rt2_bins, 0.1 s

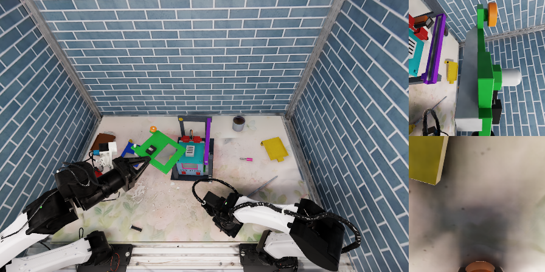R 94 -161 13, 0 0 -100, -63 -78 -1, 21. L 195 98 368, 73 -65 -22, -1 -32 95, 6. Camera -120 -86 875, 63 1 -78, 0 -100 -2

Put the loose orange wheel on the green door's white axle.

0 128 128 129 129 128 128 255 128 128 128 128 128 128 255
